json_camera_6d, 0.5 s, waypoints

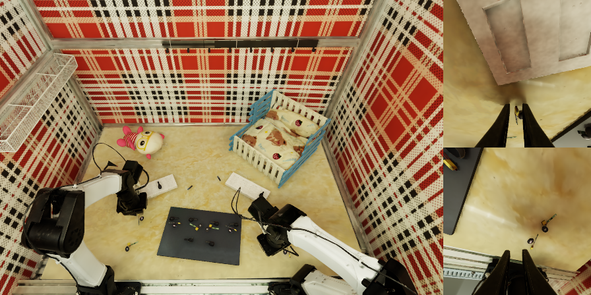R 173 325 789, 9 56 82, 88 -43 19, 18. L -325 252 919, 0 64 77, 98 -13 11, 18. Camera 885, 0 -64 -77
{"right": {"position": [0.173, 0.325, 0.789], "rotation": [-0.462, -0.709, 0.532, 0.882, -0.429, 0.194], "gripper": 0.018}, "left": {"position": [-0.325, 0.252, 0.919], "rotation": [-0.175, -0.755, 0.632, 0.985, -0.133, 0.114], "gripper": 0.018}}

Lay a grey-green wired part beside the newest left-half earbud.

{"right": {"position": [0.241, 0.364, 0.793], "rotation": [-0.135, -0.768, 0.626, 0.991, -0.107, 0.083], "gripper": 0.017}, "left": {"position": [-0.325, 0.252, 0.919], "rotation": [-0.176, -0.755, 0.632, 0.984, -0.134, 0.114], "gripper": 0.017}}
